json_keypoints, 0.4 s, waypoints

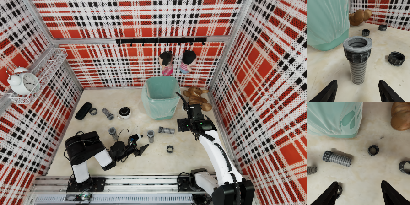R 283 -258 186, 56 10 -82, 17 -99 0, 72. L 227 -13 65, 57 -79 -23, -81 -58 0, 63. Camera -129 -86 890, 63 1 -78, 0 -100 -2
{"right": {"points": [216.3, -269.9, 285.1, 275.1, -212.6, 186.3, 290.9, -303.0, 186.0]}, "left": {"points": [159.2, 82.2, 92.1, 193.5, -37.0, 64.7, 261.2, 11.6, 64.7]}}

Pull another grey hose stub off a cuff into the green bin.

{"right": {"points": [216.2, -270.1, 285.0, 275.0, -212.7, 186.3, 291.0, -303.0, 186.0]}, "left": {"points": [188.8, 41.7, 82.0, 223.4, -77.2, 54.1, 290.2, -29.2, 53.9]}}
